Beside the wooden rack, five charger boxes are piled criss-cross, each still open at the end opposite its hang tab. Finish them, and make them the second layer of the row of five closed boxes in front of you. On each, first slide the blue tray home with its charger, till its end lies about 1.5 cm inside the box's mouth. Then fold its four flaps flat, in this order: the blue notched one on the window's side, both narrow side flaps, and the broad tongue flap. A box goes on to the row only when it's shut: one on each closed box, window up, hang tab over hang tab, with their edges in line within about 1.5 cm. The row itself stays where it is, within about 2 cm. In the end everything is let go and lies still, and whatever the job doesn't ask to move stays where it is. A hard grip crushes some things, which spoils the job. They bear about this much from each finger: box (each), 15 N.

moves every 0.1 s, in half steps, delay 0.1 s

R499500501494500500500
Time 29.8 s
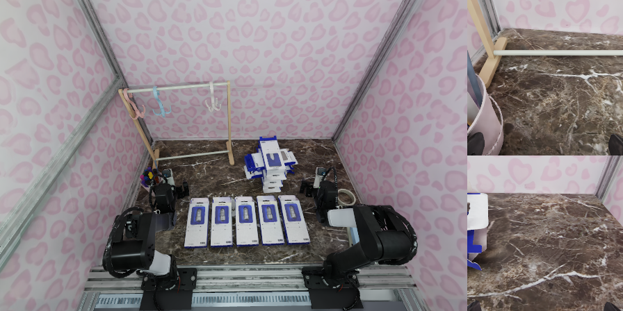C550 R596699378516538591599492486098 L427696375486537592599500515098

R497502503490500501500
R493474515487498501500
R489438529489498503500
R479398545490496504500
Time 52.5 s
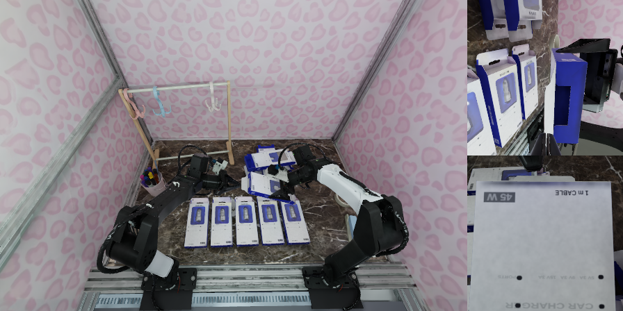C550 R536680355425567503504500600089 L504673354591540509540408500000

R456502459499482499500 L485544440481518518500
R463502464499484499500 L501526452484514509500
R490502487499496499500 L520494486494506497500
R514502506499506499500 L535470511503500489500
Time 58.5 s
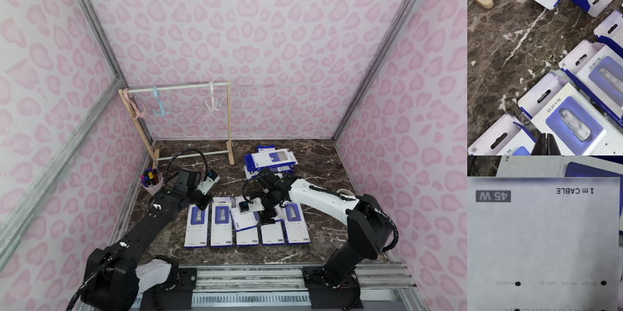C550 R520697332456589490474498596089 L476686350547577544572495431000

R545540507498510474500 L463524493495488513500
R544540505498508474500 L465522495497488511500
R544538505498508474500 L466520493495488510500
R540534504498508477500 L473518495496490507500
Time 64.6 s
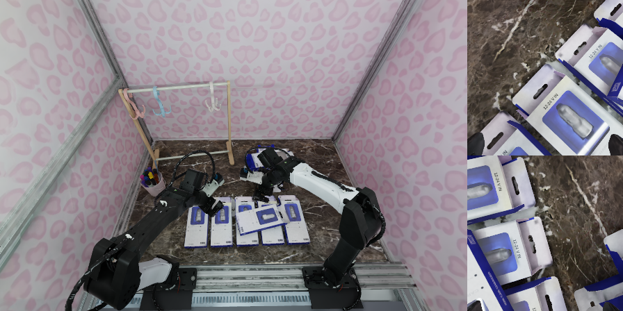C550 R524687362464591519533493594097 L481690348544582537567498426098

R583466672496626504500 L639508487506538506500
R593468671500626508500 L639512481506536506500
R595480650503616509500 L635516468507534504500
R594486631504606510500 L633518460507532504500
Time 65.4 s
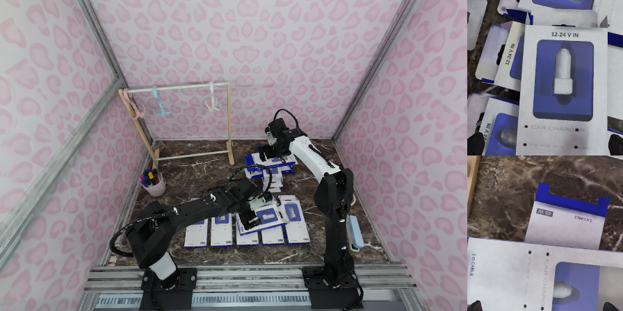C550 R544684404487590541596501527097 L523697334550585515527502404098

R514484515506514497500 L527504494
R514484515506510497500 L514500503
R512484516507510496500 L508500506
R512486516507508496500 L506500506
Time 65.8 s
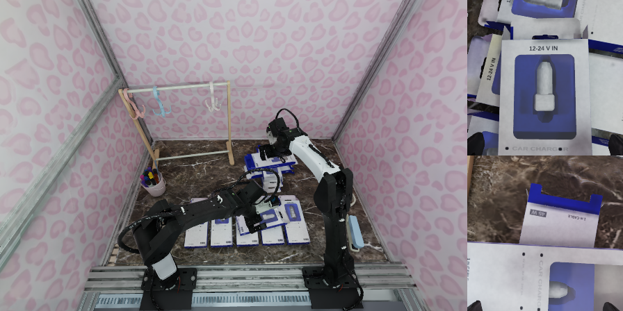C550 R545684404489590541597502523097 L527698332550586513523502403098

R511490514506508497500 L507502504
R508494512504506499500 L507502504
R507498507 L504502504
R504500504 L504500502
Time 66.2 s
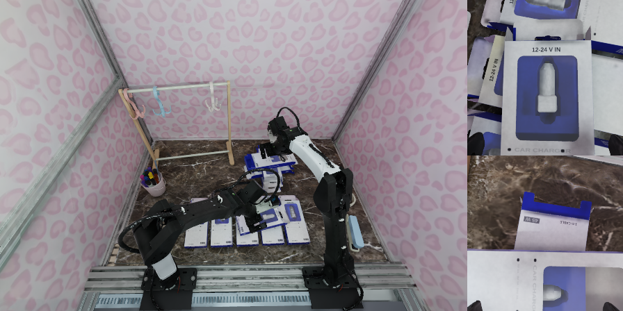C550 R546682406491589544598500520097 L527698333550585515523503403098

hold
hold
hold
hold
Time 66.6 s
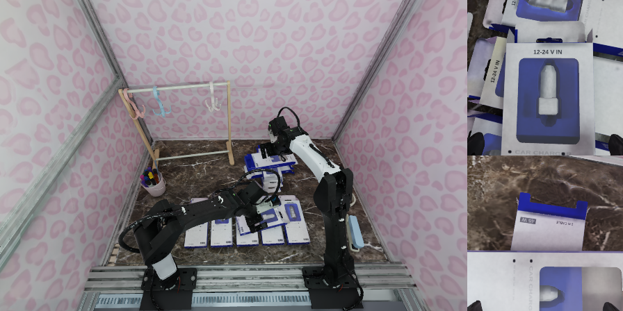C550 R547682406492589544598499519097 L528698333550585516524504403098

hold
hold
hold
hold
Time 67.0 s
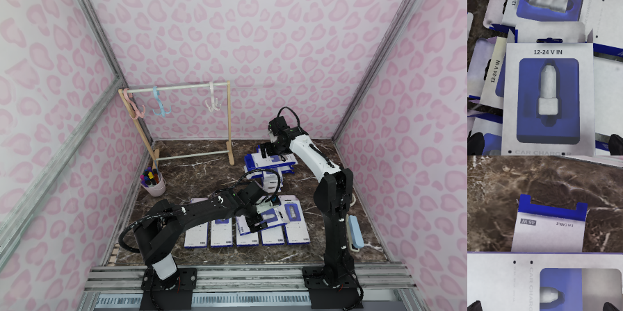C550 R547682406492589545598499519097 L528698333550585516524504403098

hold
L500504500
L499510501500502503500
L497516500
L497520500498504504500
L497516500
L496520498498502504500
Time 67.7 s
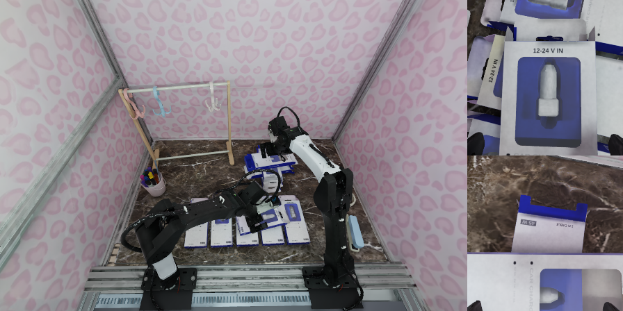C550 R547682406492589545598500519097 L528699333549586515524503403098

L497520497498502504500
L496520498498502504500
L494522497497502506500
L494522497497502506500
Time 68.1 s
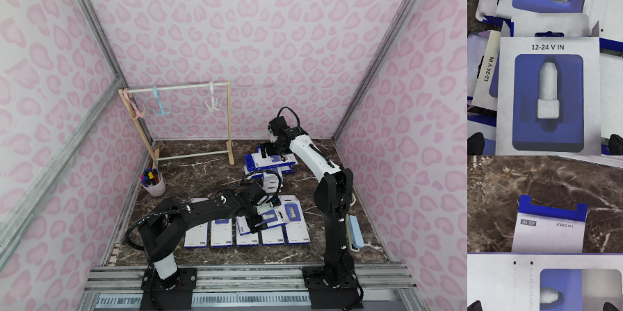C550 R547682406492589545598500519097 L528701333548587514524503403098

L494520497497502506500
L494520497497502506500
L493520496497502506500
L494518497497502506500
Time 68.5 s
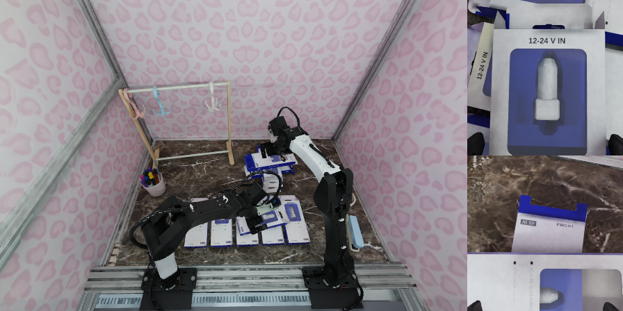C550 R547682406492589545598500519097 L528704333546588513524502403098

L492520497497502506500
L492522497497502506500
L493520498497502506500
L493520498497502506500
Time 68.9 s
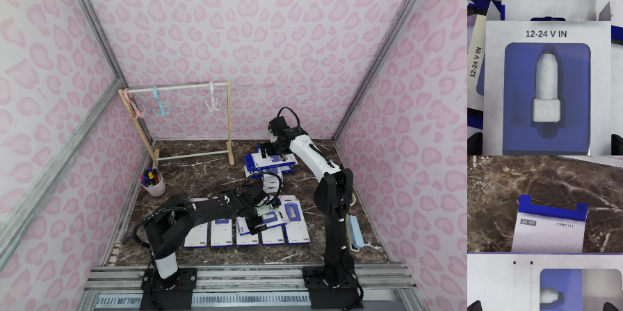C550 R547682406492589545598499519097 L527706333544589512524501403098

L492520497497500506500
L493512498
L493508498
L493508498
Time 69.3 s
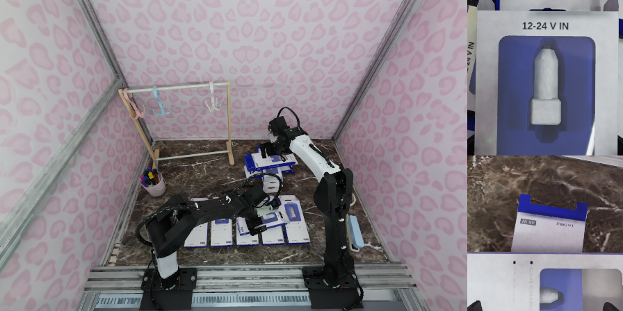C550 R547682406492589545598499519097 L527708332543590511524500403098

L493508498
L493508498
L493508498
L494508497
L494508497
L494506497
L494506497
L494506497
L496504498
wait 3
L499500499500502500495
L499500499500502500495
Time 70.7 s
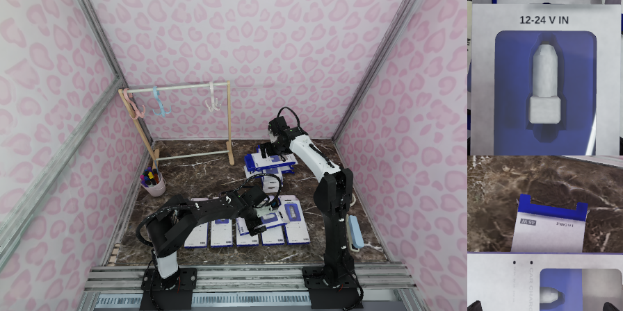C550 R547682406492589545598499519097 L527709332542590511524500403098

L499500499500500500494
L500500500500500500494
L501500499500500500495
hold
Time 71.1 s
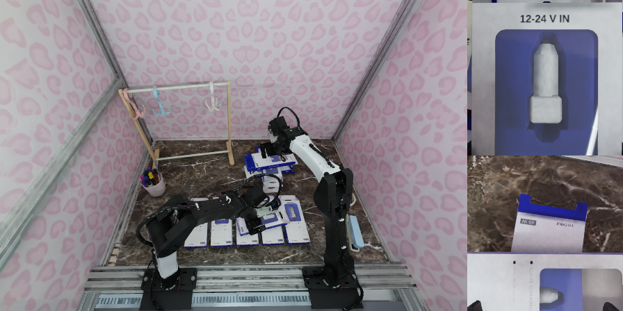C550 R547682406492589545598499519097 L526709332542590511524500403090

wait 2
L499496501
L499492501499498499500
L494478500497490500500
L487466498496480501500
L476436498491452508500
L466410499487428512500
L462384503490400512500
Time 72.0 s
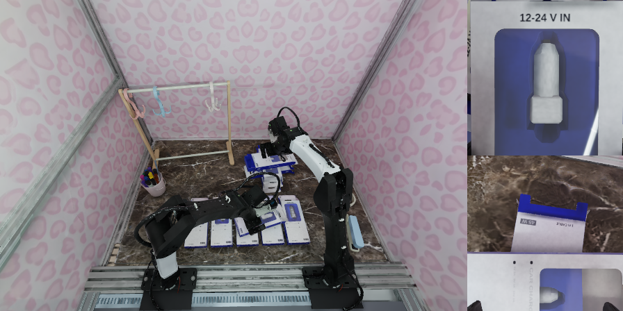C550 R547682406492589545598499519097 L524708332539592511530499405090

L455374504493378513500
L448402506498366510500
L442434508504358504500
L439488508511366500500
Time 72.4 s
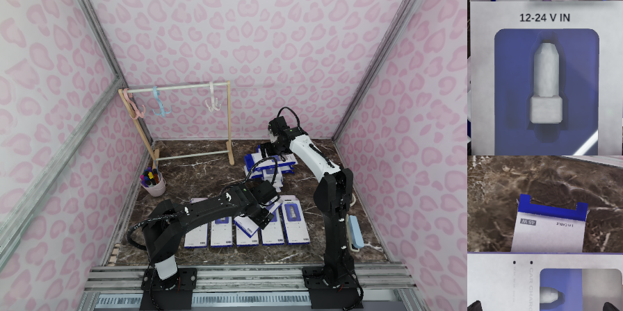C550 R547682406492589545598499519097 L523692332526594523571498430090

L447520511517376495500
L457548513520400495500
L463570510518420496500
L473562512517444498500
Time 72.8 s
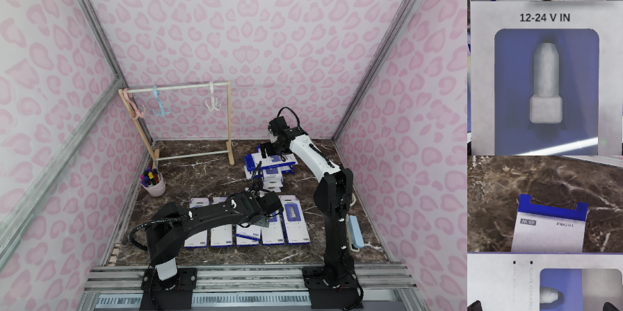C550 R547682406492589544598499519097 L516696331505593538599502483090

L484542512516462496500
L494512514513478496500
L497498511511488497500
L497494511510492499500
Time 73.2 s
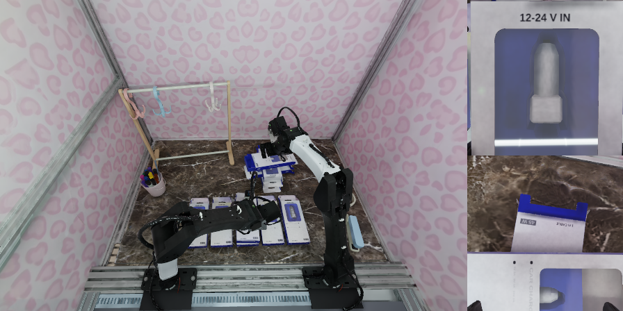C550 R547682406492589544598499519097 L513704331498591541600502500090

L494494508507494502500
L493494507507494502500
L493494507506496503500
L494496506506496503500
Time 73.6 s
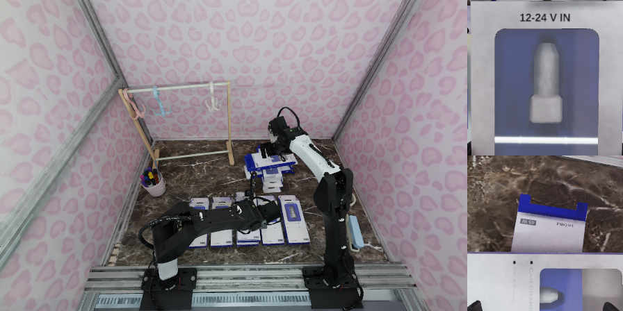C550 R547682406492589544598499519097 L513704332498591542600501502090

L494496503
L496498501
L496498498
L496500498
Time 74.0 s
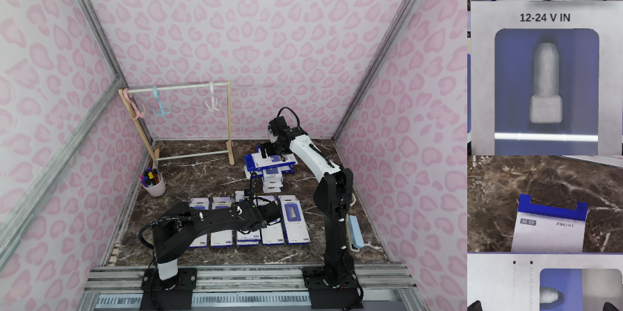C550 R547682406492589544598499519097 L513703332497589545600502503090

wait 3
L503506497496502498500
L504512496494502497500
L503524494492502497500
L502536490490502498500
L503534492492502497500
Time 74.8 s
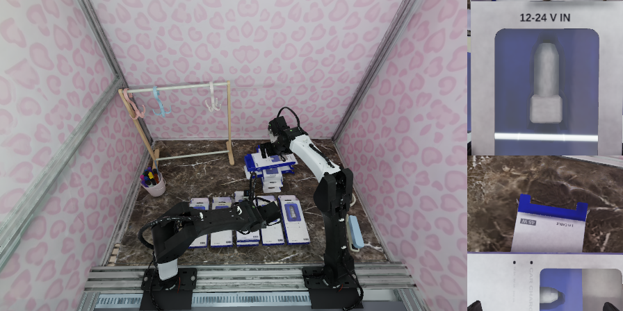C550 R547682406492589544598499519097 L512704332496590544600503503090

L506528494494502497500
L507516496496502496500
L509510497496502496500
L509510497496502496500
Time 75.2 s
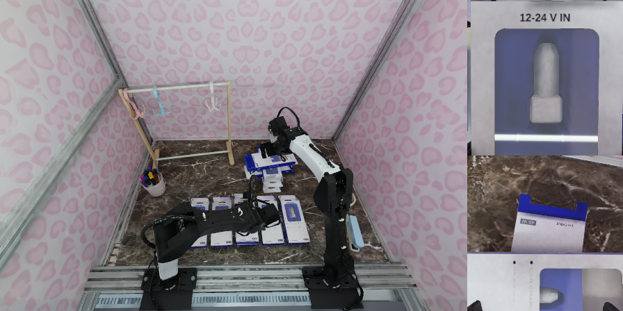C550 R547682406492589544598499519097 L512707331495590543600504503090

L507510496494502497500
L507510496494502497500
L507510496494502497500
L506508497
L504504499
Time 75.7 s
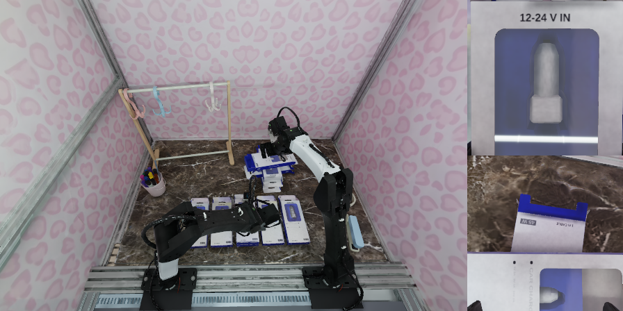C550 R547682406492589544598499519097 L512708331496591542600503503090

hold
hold
hold
hold
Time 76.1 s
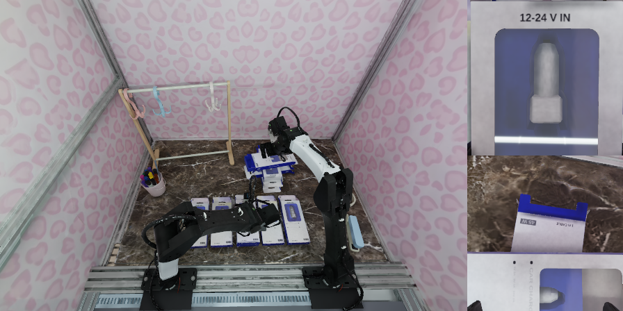C550 R547682406492589544598499519097 L513709331497591541600502503090

hold
hold
R494498522508498503500 L497500500500500500509
R487498545515498505500 L497500500500500500509
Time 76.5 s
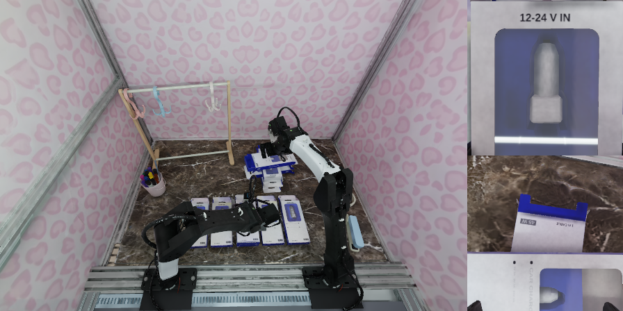C550 R547682406492589544598499519097 L513709331497591541600502502090

R482502583528500509500 L497500500500500500506
R477508615536500512500
R481516623536500512500 L501494501
R483512616535500511500 L501490504503500497500
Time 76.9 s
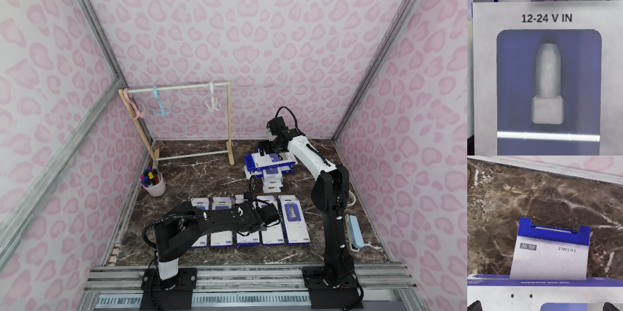C550 R545686415489585552598501519097 L512709331497591540600502502098

R488518580525498506500 L501478507503500494500
R489524552514498503500 L501464510505500490500
R492528529506498500500 L504444510506500483500
R494536517497498497500 L508426509508502479500
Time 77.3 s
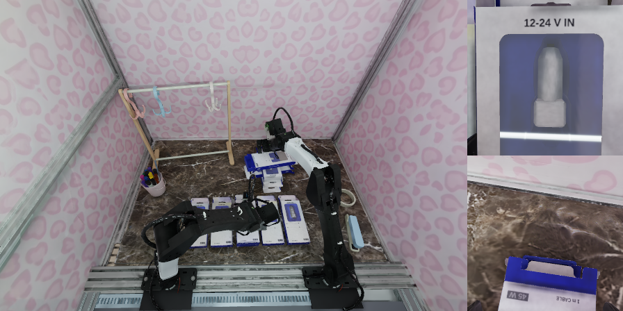C550 R544692425488581558598501519097 L512708332498591541600501503098

R494528500492494494500 L510422507498512472500
R496520484487490493500 L508430509487520469500
R492516466480478491500 L502444523471532461500
R487516454478466491500 L499456531463546452500
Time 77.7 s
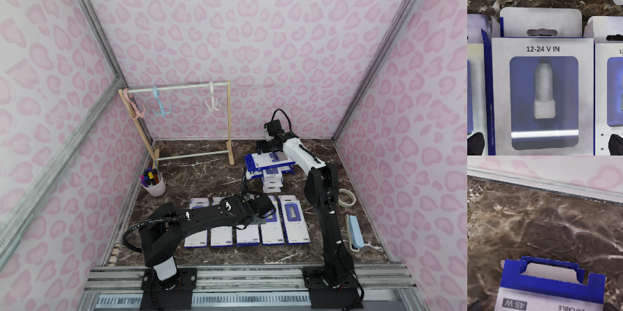C550 R544695425488582556598500521097 L512699334511592538599489499098

R484516446473458489500 L496458540468558440500
R486518444475454488500 L496454540476568429500
R490516443476456489500 L493432539498572416500
R492516447478458491500 L492410544515574406500
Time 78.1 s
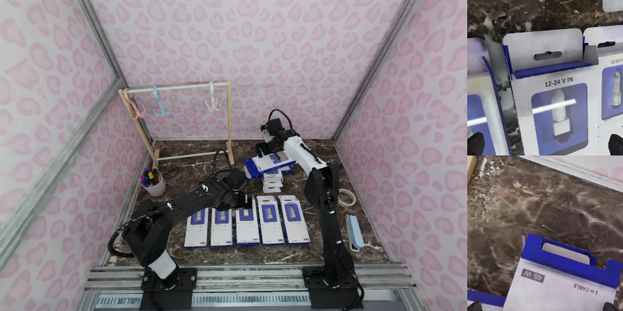C550 R542694419482587546593499538097 L504697344538591516592463489098

R497496459486470494500 L476388542538570401500
R499480470493480496500 L463370543558566398500
R502456484503494500500 L450368531569554407500
R505434490508502503500 L446368524576544417500
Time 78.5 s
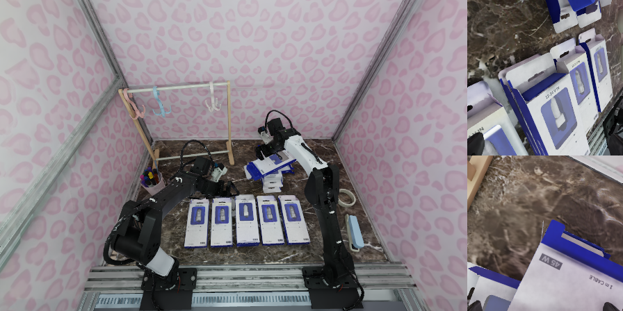C550 R540694416478589541587499549097 L493688354575565511565431468098

R512418489508518506500 L462390509565534438500
R514406489510534510500 L476412501554526455500
R523418478502568514500 L496436493538520473500
R528438465492598518500 L505452490525514482500
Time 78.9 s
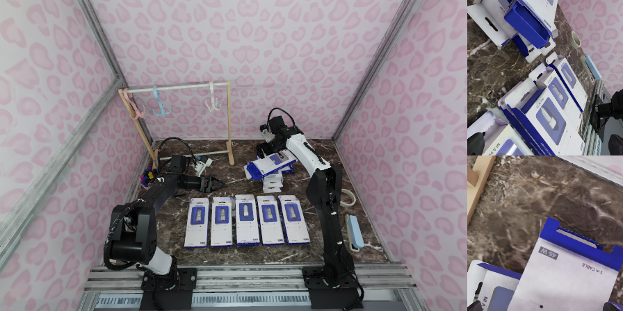C550 R541689415479588542589501545097 L484678359590541517544427447098

R532460453490620521500 L507460490519510488500
R530476444488630522500 L507464493516508491500
R534478437495634521500 L506466494516506491500
R540468440504638518500 L506466494513506490500
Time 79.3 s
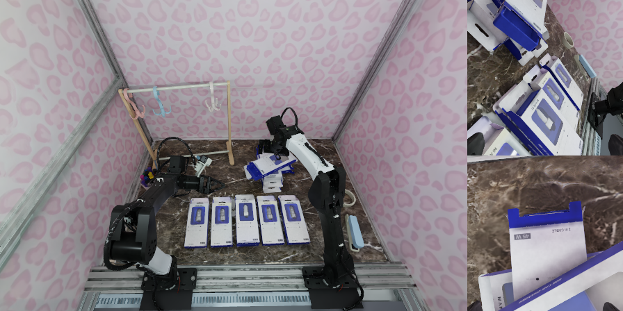C550 R545685408496590543599510489097 L484676358592537515538428442098

R547458442514636517500 L506466494513506490500
R547450445522634515500 L504470496512504492500
R542458452525614509500 L504480499509504495500
R535464459524594505500 L503492500
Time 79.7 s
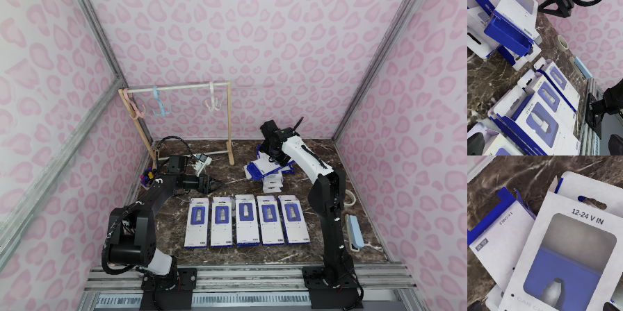C550 R549684400515590541573518434097 L485673358593533515535430438098

R526478472516560499500
R519486482510532496500
R516484491507516493500 L499504501
R512484492504508493500 L499504501
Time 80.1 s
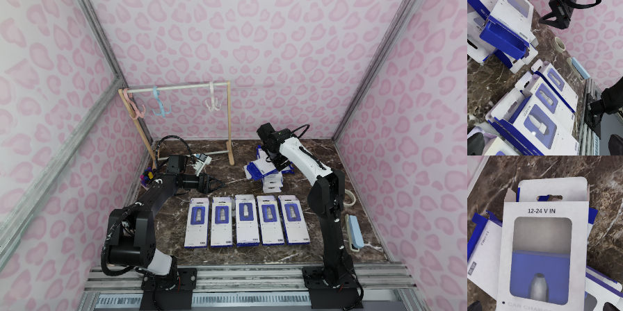C550 R551683397525588539551523417097 L485672358594531515533431436098

R509478495507506493500 L499504501
R509478495504504493500
R509478495504502493500
R509478495504502493500
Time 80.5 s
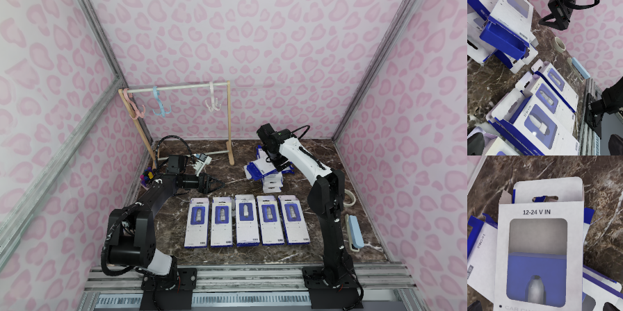C550 R551684397526588539549523416097 L485672358594531515533431436098

R506478497506502494500
R503480497504502496500
R501482499
R500482500
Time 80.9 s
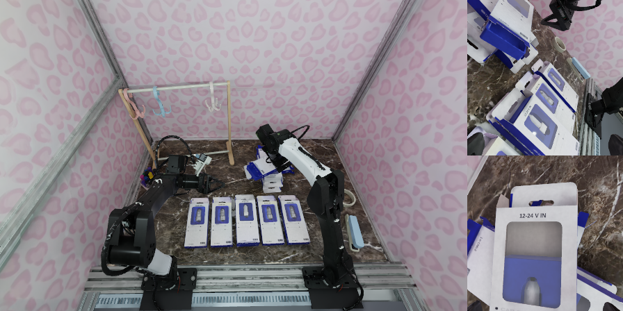C550 R552683396529587539549521415097 L485672358594532515533431436098

R500486503
R500492503
hold
hold
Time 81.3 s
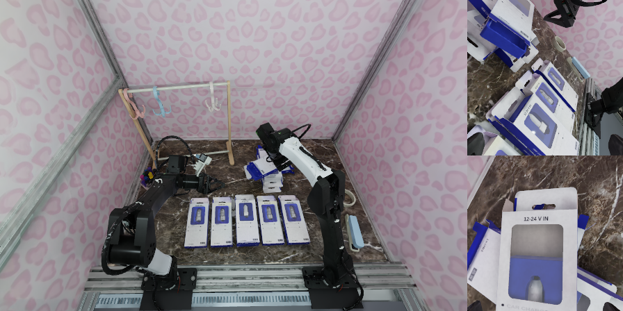C550 R552681396530587541549523416097 L485672357594532514533430437098

hold
R499508501 L501498501500498500495
R497514503497502500500 L501498501500498500495
R497514503 L501500501500498500494
R497520506496502498500 L501500501501500501494
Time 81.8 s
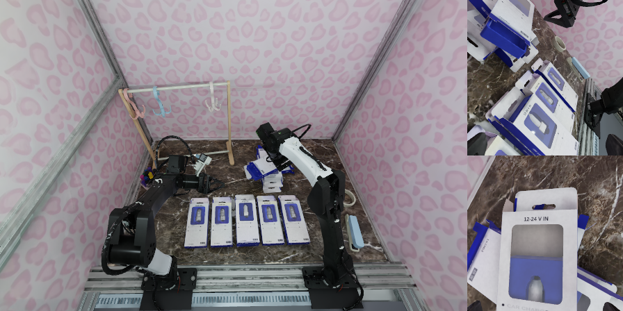C550 R552681396530586541549523416097 L485672357594532515533430437094

R496530507493502498500 L500500500501500501494
R496536507492502497500 L500500500501500501494
R494548508490502495500 L500500500501500501494
R494558508486502494500 L500500500501500501494
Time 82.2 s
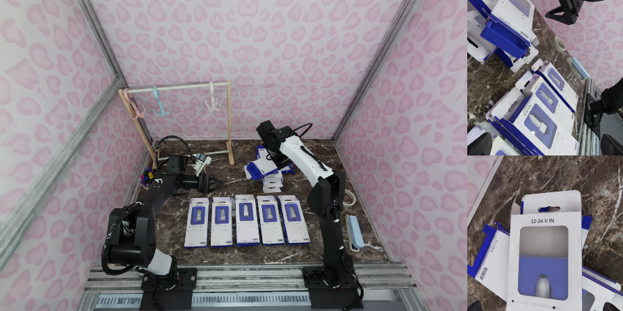C550 R552678397529586542547526416097 L485672358594532515534430437084

R494560508486502494500 L500500500501500501494
R496558507487502493500 L500500500500500500494
R497558503489502494500 L500498500500500500494
R497554503489500494500 L501498499500500500494
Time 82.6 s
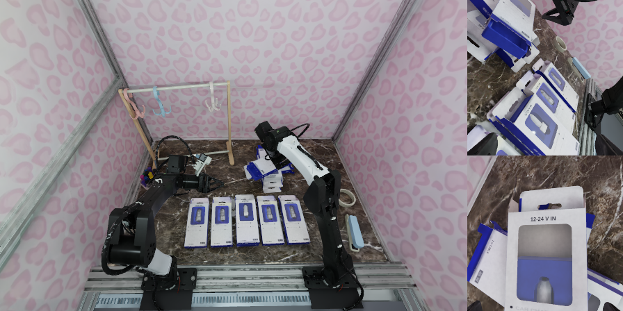C550 R551681398530587540547523415097 L485672358594532515534430437076

R497556503489500494500 L500498500500500500494
R496562504487500493500 L501498499500500500494
R496560504489500494500 L500498500500500500494
R497554503489500494500 L501498499500500500494
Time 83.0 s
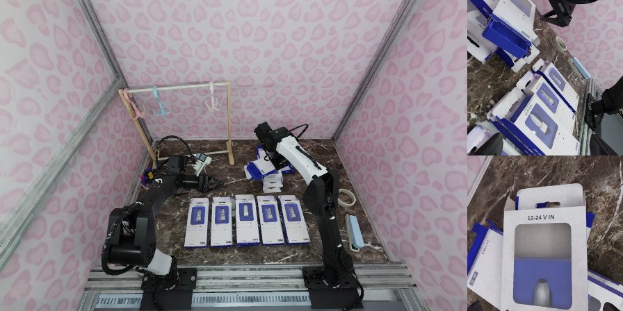C550 R551683399531587539547522414097 L485672358593532515534430437067

R499544501490500495500 L500498500500500500494
R499542501490500495500 L500498500500500500494
R499542501490500495500 L500498500500500500494
R497544503492500497500 L500498500500500500494
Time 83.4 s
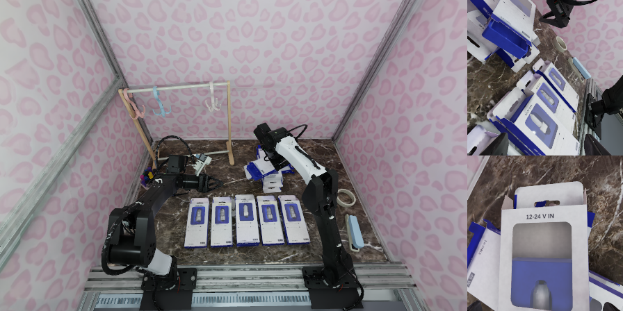C550 R551684399531587538547521414097 L485672358593532515534430437059

R499540501493500496500 L500498500500500500494
R497524506499500499500 L500500500500500500494
R493510510504500502500 L500500500500500500494
R493506513506500503500 L500500500500500500494
